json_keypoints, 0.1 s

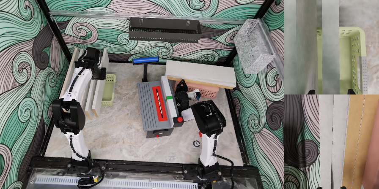R 499 -215 133, 98 -21 -4, -5 -2 -100, 18. L 475 282 190, 45 1 -89, 1 -100 0, 33. Camera -122 28 1000, 51 0 -86, 4 -100 2
{"right": {"points": [382.2, -190.1, 137.9, 500.3, -214.9, 151.7, 498.4, -215.7, 113.4]}, "left": {"points": [421.3, 280.8, 297.8, 475.1, 254.9, 190.3, 474.6, 308.1, 190.4]}}

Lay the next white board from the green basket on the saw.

{"right": {"points": [355.9, -189.1, 180.3, 475.8, -197.0, 204.8, 475.5, -197.2, 154.8]}, "left": {"points": [421.3, 280.8, 297.8, 475.1, 255.6, 190.4, 474.6, 307.4, 190.5]}}
